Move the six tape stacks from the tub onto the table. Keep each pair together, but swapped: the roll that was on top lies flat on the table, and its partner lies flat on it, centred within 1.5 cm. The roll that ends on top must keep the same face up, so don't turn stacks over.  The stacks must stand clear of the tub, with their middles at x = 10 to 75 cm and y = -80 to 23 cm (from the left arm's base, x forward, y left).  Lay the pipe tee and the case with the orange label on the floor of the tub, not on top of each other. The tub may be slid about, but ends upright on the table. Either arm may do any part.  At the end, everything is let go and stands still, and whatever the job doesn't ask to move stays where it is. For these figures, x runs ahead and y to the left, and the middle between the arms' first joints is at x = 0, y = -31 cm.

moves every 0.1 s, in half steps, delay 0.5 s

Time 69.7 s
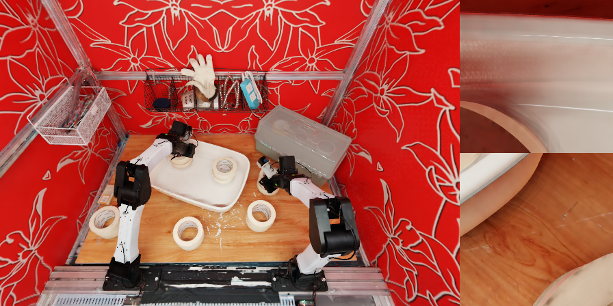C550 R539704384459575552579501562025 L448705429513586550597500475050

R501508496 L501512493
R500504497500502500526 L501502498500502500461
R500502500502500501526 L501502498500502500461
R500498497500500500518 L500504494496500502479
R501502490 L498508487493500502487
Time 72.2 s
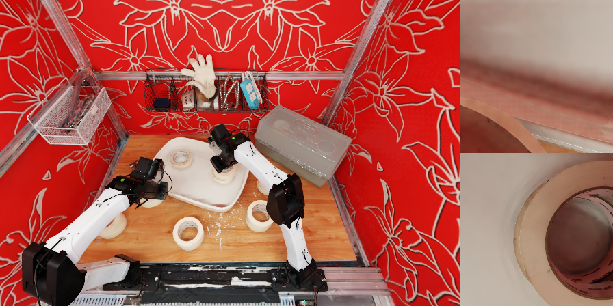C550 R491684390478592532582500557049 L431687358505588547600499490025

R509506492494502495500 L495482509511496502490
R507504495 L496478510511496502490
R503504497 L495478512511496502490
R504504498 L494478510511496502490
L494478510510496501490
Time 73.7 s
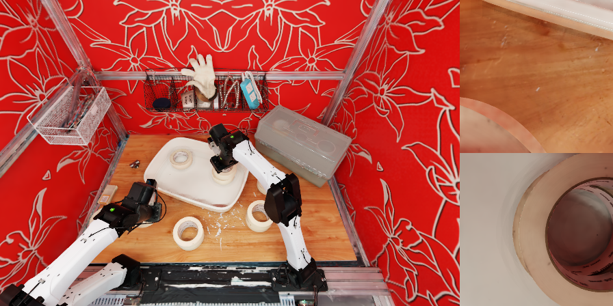C550 R492685389480594529583500557049 L428694344503587550600501492025

hold
hold
hold
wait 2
R493506508 L507506514505500497490
R488514514 L513510527512502495490
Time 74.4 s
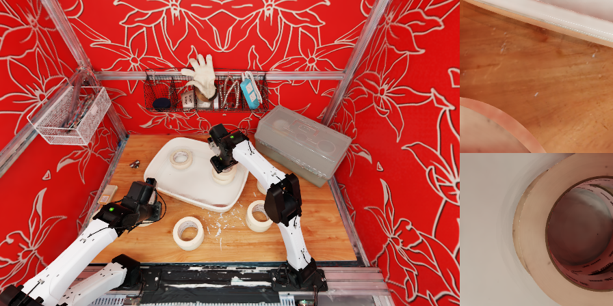C550 R492685389481594529583500557049 L428693344504586551600500492025

R477538533 L514542533514500493490
R464558551 L511580530510500495490
R460574558 L504604517501500498490
R461580554 L501602511500500500490
R474572536 L499580507500500500490
R480558525507500504500 L499568502500500500490
R488538516507500504500 L497552495499500502490
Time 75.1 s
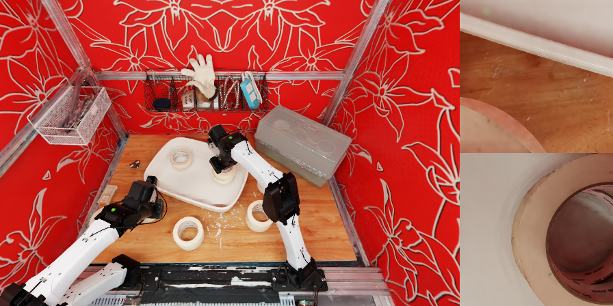C550 R490689391481594528583500557049 L429695348506583556600498492025

R492528512507500504500 L494544489496500502490
R491506513507500504500 L492534485495500503490
R492496512507500504500 L492530482492500503490
R494486510505500504500 L490526481492500503490
R495488506 L490524481492500503490
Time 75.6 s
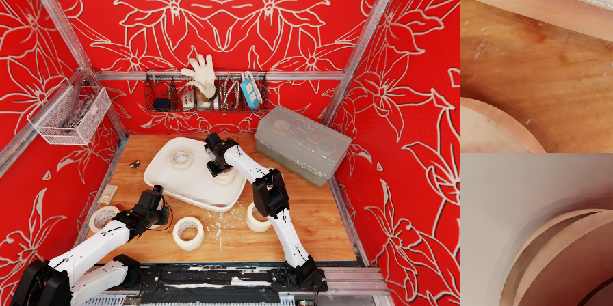C550 R486706397482595527582500557049 L429712349505585553600499493025

R497490503 L492524482492500503490
R497490503 L492524482493500502490
R497490503 L492524482492500503526
R497490503 L492522482493500502526
R497490503502500501462 L490520481492500503519
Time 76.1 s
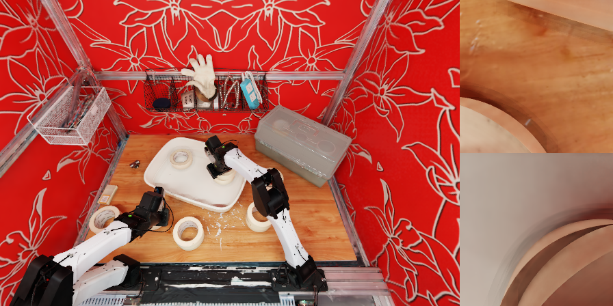C550 R485709399481594528582500557049 L429714348505585553600499493025

R497490503502500501462 L489520477489500504500
R501494496498500499479 L490506472488502505500
R506500490495500496487 L489496464483504507500
R509490484494498495487 L495462472482508505500
R510478482491498495487 L503428484483512504500
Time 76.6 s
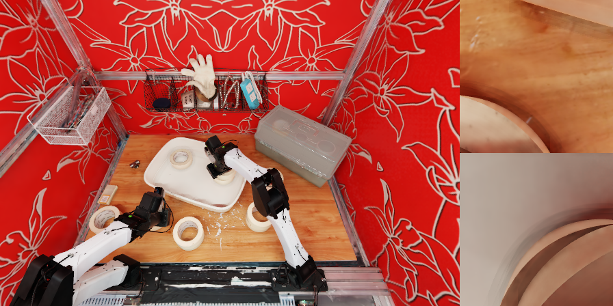C550 R485709399481594528582500557040 L429715348504585553600499493050

R511428481494496498490 L521392537492518501500
R510382482497494500490 L532378573497522497500
R532366472503492503490 L538394608497524497500
R554368460505492504490 L543414628497528497500
R596402433503492503490 L545444637496528499500
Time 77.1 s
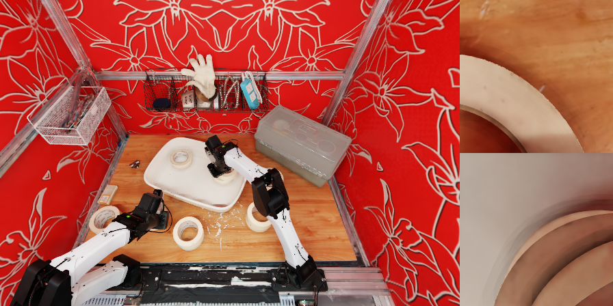C550 R486708398483595527583499556024 L427713345502588548600502492050

R623408427509492505490 L547466644497530497500
R646430415512492505490 L548490643494530498500
R645446417515492508490 L545504640493528496500
R640476413513488506490 L540512628494524498500
R636500412512486505490 L536516611494520498500
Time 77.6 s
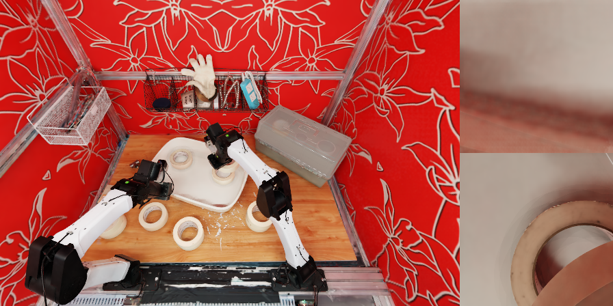C550 R489688394480594528581500559025 L433690368508586551598501482050

R633518412510484504490 L525516575496514499500
R632526413510482504490 L516516551496506499500
R629536413509482502490 L510512519494504498500
R626548411509482502490 L506506505494502498500
R612550417506484502490 L505504497494502498500
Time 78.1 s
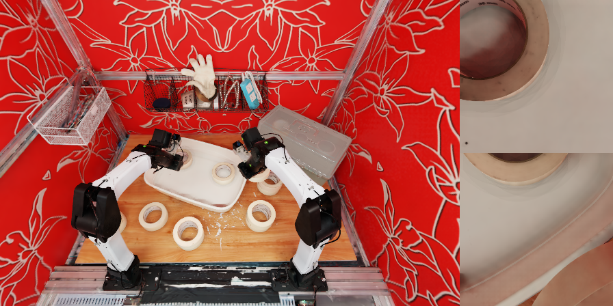C550 R524680372480594528581500558025 L441690403515586549595501469050

R597550425506488502490 L504504495494504498500
R569534449503494503490 L505504497494504498500
R547526464502500501490 L505504497494504498500
R517512483 L505504497495502496500
R499508489502496504490 L504508495
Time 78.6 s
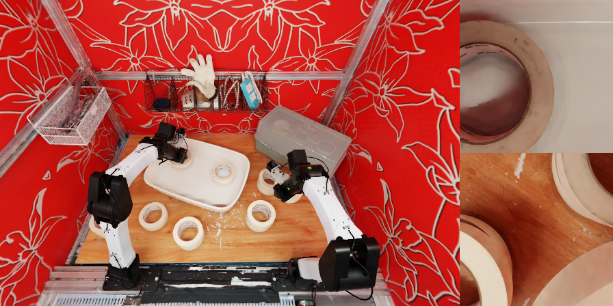C550 R553687355480594528582500557025 L443691410515586549594502467050

R492504493503494505490 L502508494
R491504495503496505490 L501506498
R490504494503496505490 L501504498
R490504494503496505490 L498504499
R493502496
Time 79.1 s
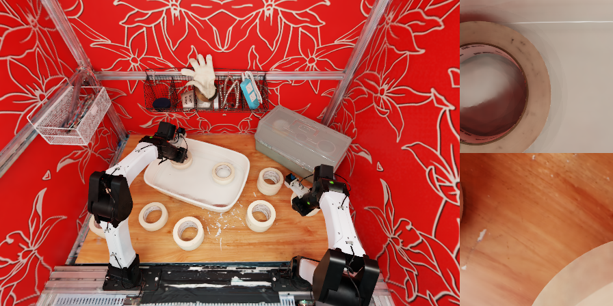C550 R567693346483594528584499555025 L443691410517586548594500466050

R497500500
R499500502
hold
hold
hold
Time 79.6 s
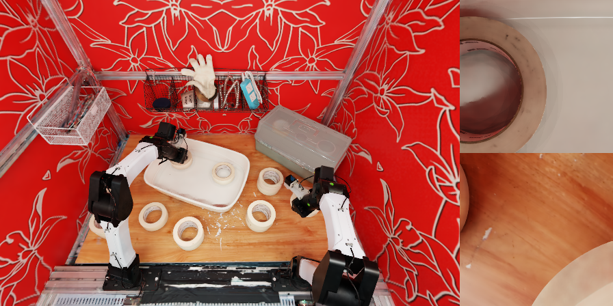C550 R567693345481594529583500556025 L443692409518586547594499466050

hold
R504508517505504497490 L503510508
R506518532511506496490 L507518519
R504546538514506496490 L514542547
R501570541511506496490 L523560574
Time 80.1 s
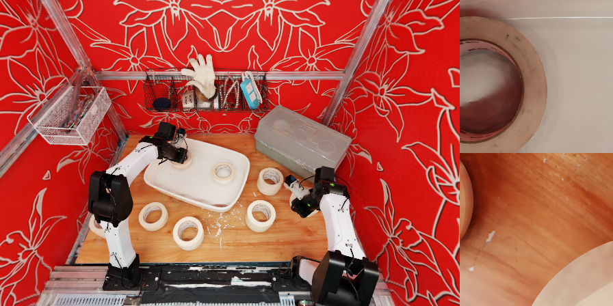C550 R566693346479593530583500557025 L443692409518586547594499466050

R498584530507502498490 L529570589
R496584526504500498490 L530572587508500499500
R500570518503500497490 L524566561508500499500
R498556514501500498490 L517558541511498499500
R498538509500500497490 L512536526511498499500
R497530503498500499490 L510526519510498498500
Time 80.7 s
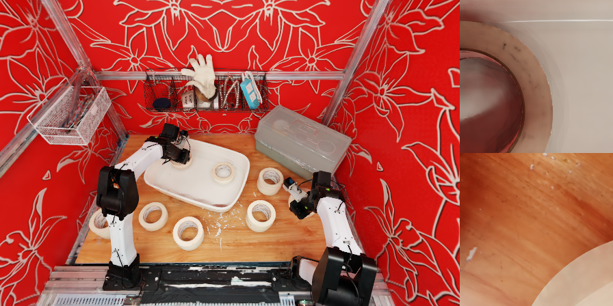C550 R566702348480592533583498555025 L445701415517588544594499466050

R497518497496500499490 L508516515507498498500
R497514495493500499490 L509514511
R497510495493500499490 L508510507
R498508496494500500490 L507510504
R498508496 L506510502
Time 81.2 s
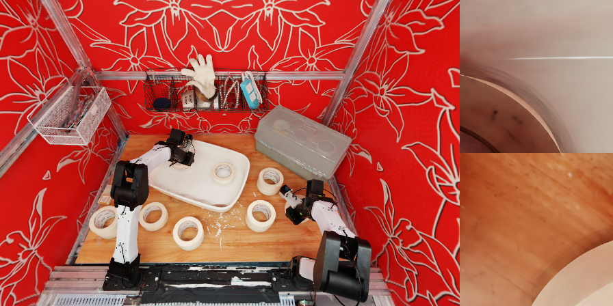C550 R566715348479593532583499556025 L446715423517588545594499466050

R497508497 L504510501
R497506497496502499526 L506510500
R498502499496502499526 L504508498
R500500494496502499519 L504504498500500503461
R502500489493502499500 L503500500500502503461
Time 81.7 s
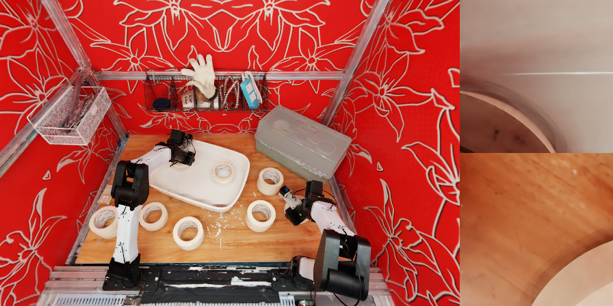C550 R565716348479593531583500556025 L447715424518586547594499466050

R502488480490504499500 L501502496497500503479
R501476472486506501500 L499506489493502502487
R497442479484512500500 L499484489494502500487
R495412488486518498500 L498462487496500502487
R462394520491520495500 L492438472493498502490
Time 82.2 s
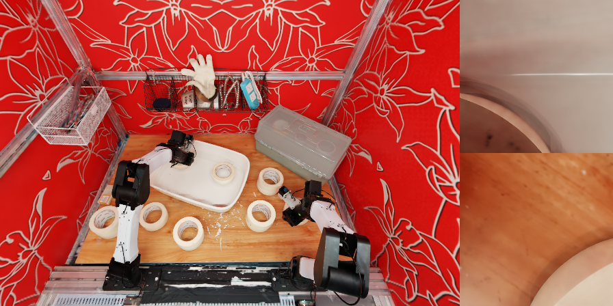C550 R565717347479593530583501556049 L447717425517586548594500467026

R430392540494524495500 L489414461492494503490
R393406558495520496500 L478378431497490503490
R381420569497522497500 L471344406504486501490
R372448577497520497500 L464328381511484499490
R367462583498520496500 L462330371517482499490
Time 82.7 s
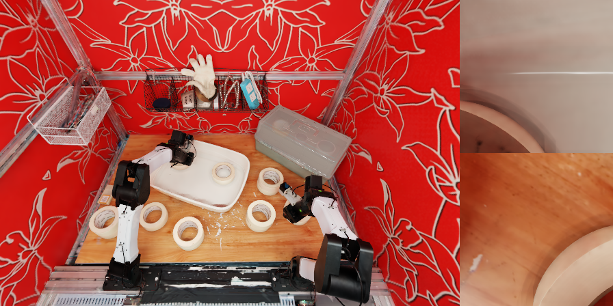C550 R563705349481594528585502552049 L447717424516587546595499468026

R365482581498518496500 L458362360516482500490
R363494577497518495500 L457398348510482501490
R366504574497516495500 L452434339506480502490
R366506574497514495500 L451454335503480503490
R380512570500510494500 L446466331503478503490
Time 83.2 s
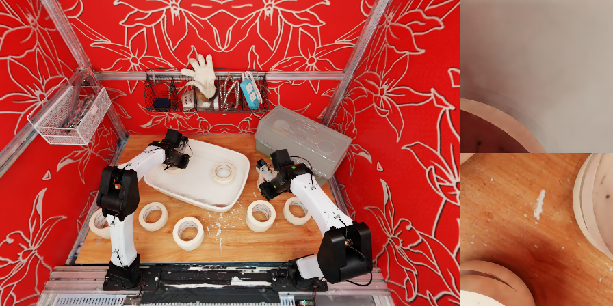C550 R536689363481593530585501553049 L443702407513590542596499473025

R394516564500508494500 L445472329503476505490
R425518546501504496500 L445478332503476505490
R447516536503502497500 L444484334503476505490
R481510518 L448492356505480504490
R498504511 L453500374506482505490
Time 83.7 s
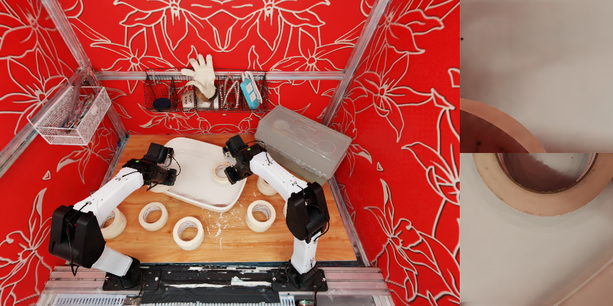C550 R503689380481594529586501552049 L436690374508589544598500483025

R506502505 L472500417507492504490
R506502505 L487498448507498501490
R506502505 L489494479507498501490
R506502505 L488492492507498501490
R506504505 L486490498506496502490
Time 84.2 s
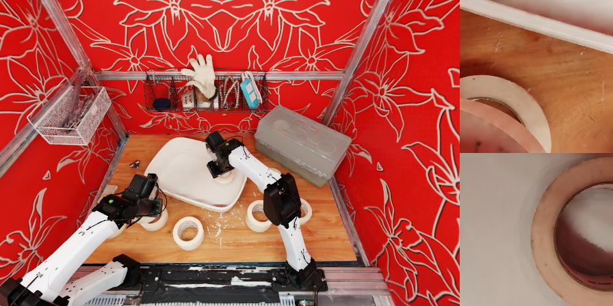C550 R488691388480593530585502552049 L429688342504588547600500492025

R505506504 L487488499506496502490
R502504501 L489488501506498502490
L489486501507498504490
L489488501506498502490
L492490501
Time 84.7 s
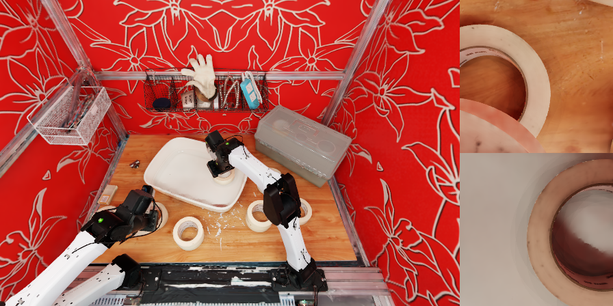C550 R488691388481593531586501551049 L428689334505587549600499491025

L494492500
L499494502
L500496503
L500496503
L502494501
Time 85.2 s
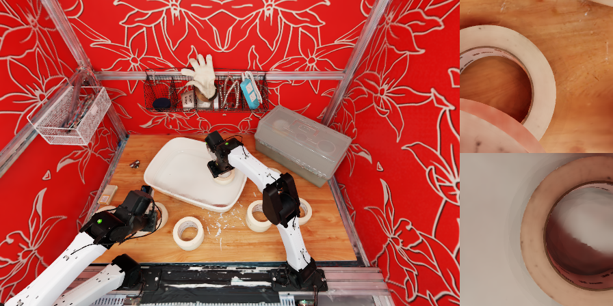C550 R489692388483594531586499551049 L427689333504587550600500492025

L502494501
L502496501
L500496503
L500496503
L502496501
L503496503
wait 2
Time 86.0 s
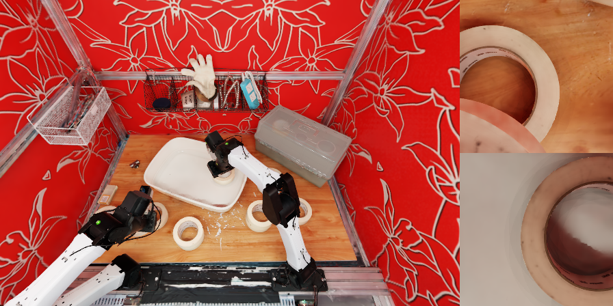C550 R489692388483594531586499551049 L427688333503586550600501492025

hold
hold
R496510507 L516500524507504495490
R491518513 L530498550515508492490
R479546533 L537516583516508490490
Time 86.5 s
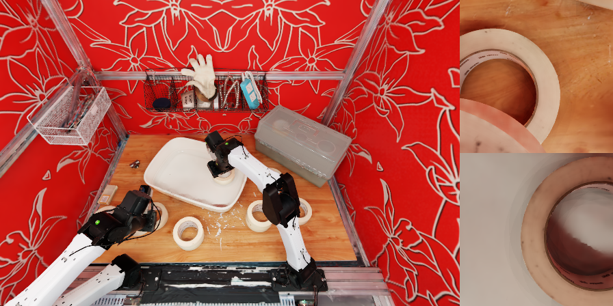C550 R489692388483594531586499551049 L427688334503586551600501492025

R469572550 L538542602515506492490
R465596555 L526572592507504495490
R470606553 L521582574504502495490
R481594537 L513574543502500494490
R488576526503498505500 L508564521504500495490
R494552519505498507500 L505554504500500497490
R499544513 L501548493496500499490
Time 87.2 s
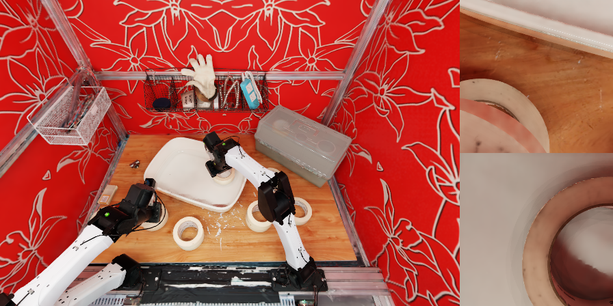C550 R485698393483594530586499551049 L430691344505583555600500492025

R499530510 L499534492
R502524507 L499528489494500500490
R505522504 L499524489
R507522501 L499522489
R507524498 L499520489
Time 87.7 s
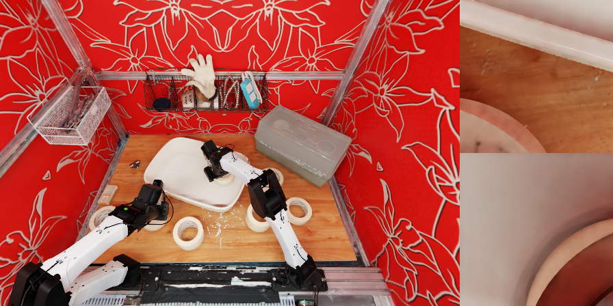C550 R482714397483594530586499551049 L430704350503585553600501493025

R508524497 L499520489
R505522497 L498520490
R506514500 L498520490
R504508501500500500462 L499518492496500499526
R504502501500502500462 L500512494497500497526
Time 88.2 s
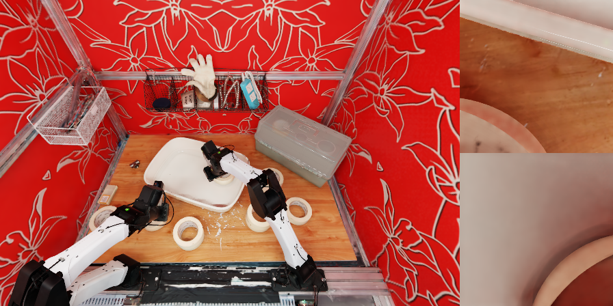C550 R481714398482593532586499551049 L430705350503585553600501493025

R507500498498502499478 L501506493497500497519
R509502489494502498489 L498508487493500499500
R512484484493502496489 L496500480490502502500
R514466481491502495489 L494492473487502502500
R521428473488500492490 L496462480487504502500
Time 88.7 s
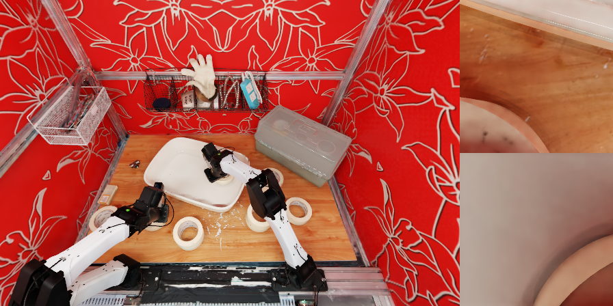C550 R482717398482593531585500552028 L430707349503586552600501493040

R524388470491500492490 L500432494490506499500
R531346474 L483414544501500496500
R542326470501498498490 L460420576507494495500
R568318459509498505490 L427450598503482497525
R585304455518498513490 L412466609500478500525
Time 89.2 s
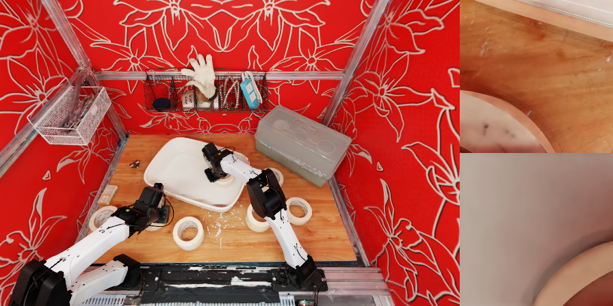C550 R483717396483594528585500552023 L429707347502587550600502493050

R615328436522500514490 L406472617501472498514
R630362425521498513490 L400472620501470498500
R640416410515498508490 L399474619504468498500
R639448411513496506490 L397478617504466498500
R635470406512494505490 L399488619506466500500
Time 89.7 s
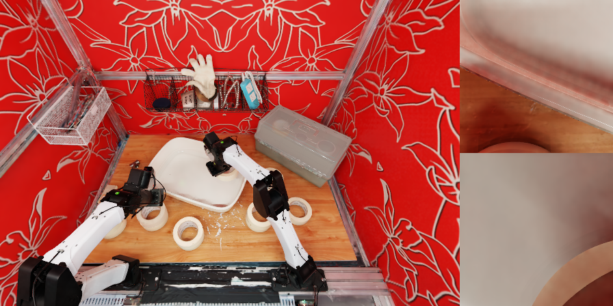C550 R488698392484596523585501553023 L420694361498586552600500503067

R635476403511492502490 L397496620506466500500
R634480402513490503490 L411514605506470500500
R632488400510486504490 L422526589506474500500
R631500402510486504490 L451530556500484500500
R625508402510486504490 L471528533497490497500
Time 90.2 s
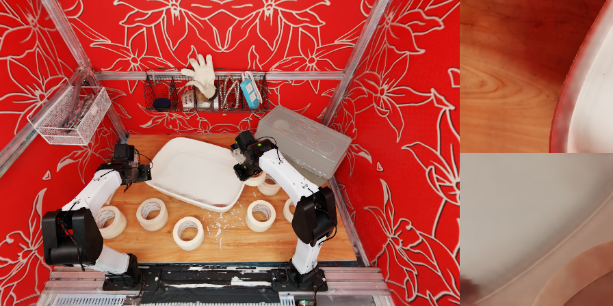C550 R518683373482595526586502551023 L399692385486586549596501527074

R609510412509488502490 L486512517
R595508421509490502490 L489500509
R568500450508498499490 L491494508
R550498467508504499490 L493494508
R519490485508500499490 L493494508
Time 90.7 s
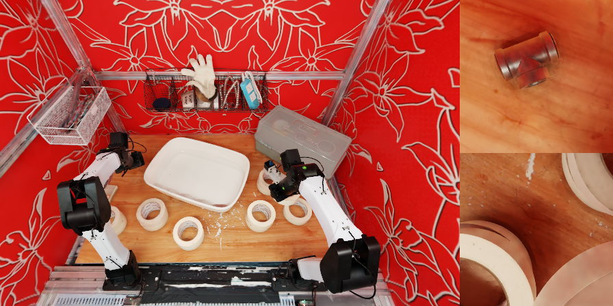C550 R549686353482595527587503549023 L384698402478586546591501541074

R501486493507496501490 L493494508
R494482498507496501490 L493496505
R493482496507496501490
R493482496507498501490 L501506496
R494482498507498501490 L504506495
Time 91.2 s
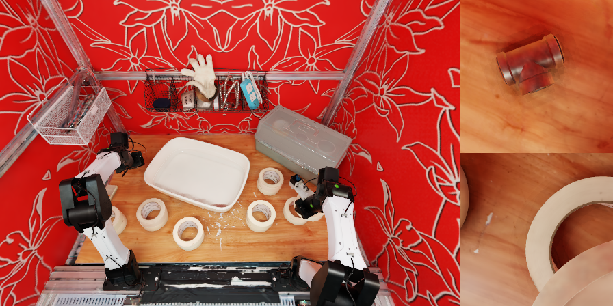C550 R569690341484594529590502544023 L383699403478586546591501542074

R494484498506500502490 L504504495
R496490499 L503502497
R497494500
R500494503
R500494503
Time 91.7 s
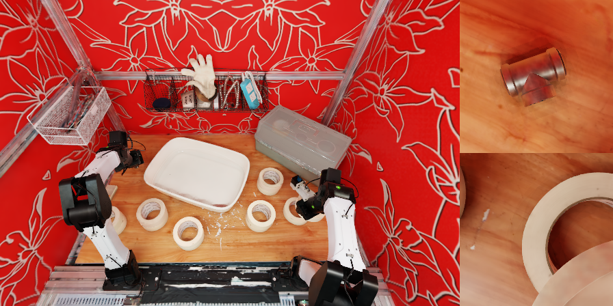C550 R569689341484594530589501545023 L382698404478586546590500544074

R502496504
R503496503
R502494504
R502496504
R500496503
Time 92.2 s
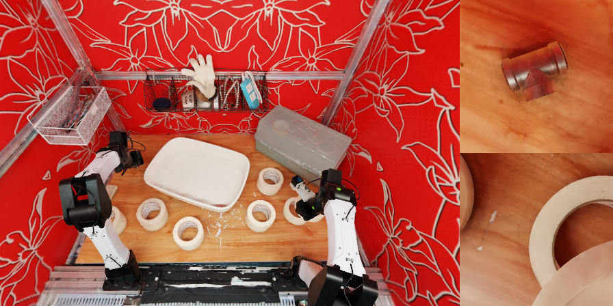C550 R568688340482593531589502545023 L382699404478586546590500544074

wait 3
R506506521507504495490 L496506507500496500500
R510512543511510494490 L491510516500490500500
R504536562512510492490 L481524537499478502500
R495564570509506492490 L472534550499464502500
R489588555502502494490 L466544558499454502500
R491592540501502496490 L467550556499450502500
R497576521501500496490 L473558540497456503500
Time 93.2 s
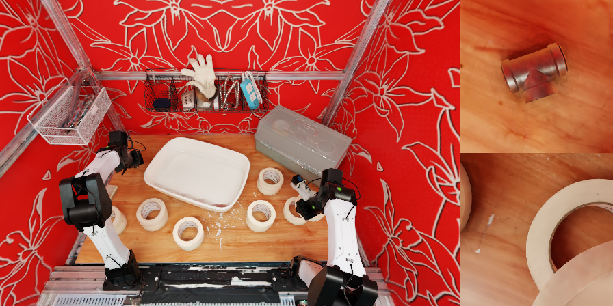C550 R569688342483593533590501544023 L382699405478586545590500544074

R499568510500498494490 L476566527497462503500
R502552501497498495490 L485566505497474503500
R501546496495498496490 L490562496499484504500
R502534491493500496490 L494542498502492504500
R502528489493500496490 L497532497502494504500
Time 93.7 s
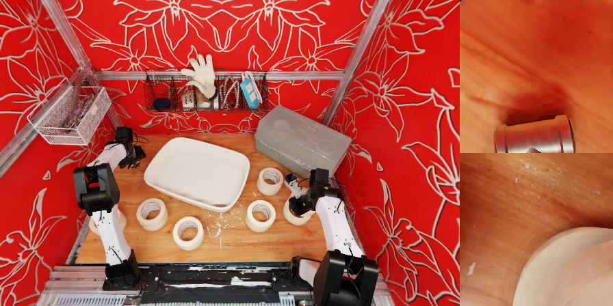C550 R566699350484592535590499543023 L376707417469586540579499562074

R502524489493500496490 L497524497
R502524489493500496490 L498522493
R502524489493500496490 L499518492
R502524489493500496490 L499518489
R502524489493500496490 L499518489
